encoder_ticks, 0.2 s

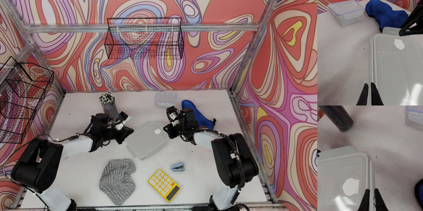R joints 17 99 51 4 -28 1, 390 -106 89, 47 63 -62, 57 -75 -33, 5. L joints -20 99 47 15 32 13, 374 75 98, 45 -73 -52, -79 -60 16, 4. Camera -120 -67 905, 63 0 -77, -2 -100 -1
2245,3177,2628,2097,1734,2054,5,1816,3179,2579,2215,2413,2193,4

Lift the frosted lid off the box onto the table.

2245,3161,2640,2070,1733,2049,0,1819,3166,2590,2174,2409,2200,0
